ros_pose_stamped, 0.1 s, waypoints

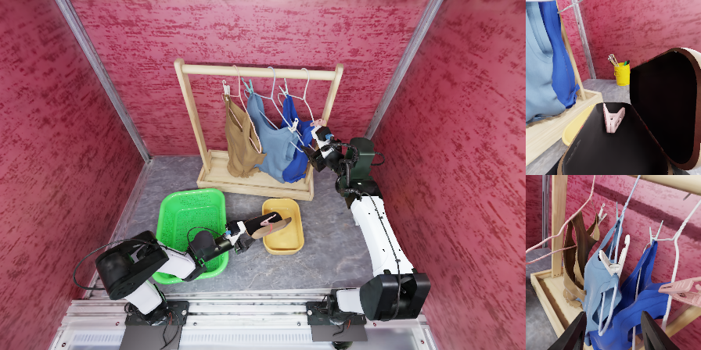R 426 -199 414, 82 56 -11, 56 -75 35, 53. L 239 -15 166, 48 -88 2, -87 -47 -15, 61. Camera -120 -26 899, 64 -3 -77, 0 -100 3
right_pose: {position: {x: 0.4262, y: -0.1994, z: 0.4145}, orientation: {x: -0.661, y: -0.342, z: -0.663, w: 0.081}}
right_gripper: {position: 0.0527}
left_pose: {position: {x: 0.2389, y: -0.0153, z: 0.1659}, orientation: {x: 0.571, y: -0.402, z: 0.641, w: 0.318}}
left_gripper: {position: 0.0612}

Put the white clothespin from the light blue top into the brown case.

right_pose: {position: {x: 0.4199, y: -0.1946, z: 0.4408}, orientation: {x: -0.610, y: -0.371, z: -0.697, w: 0.070}}
right_gripper: {position: 0.0540}
left_pose: {position: {x: 0.2391, y: -0.0152, z: 0.1660}, orientation: {x: 0.572, y: -0.396, z: 0.644, w: 0.318}}
left_gripper: {position: 0.0496}
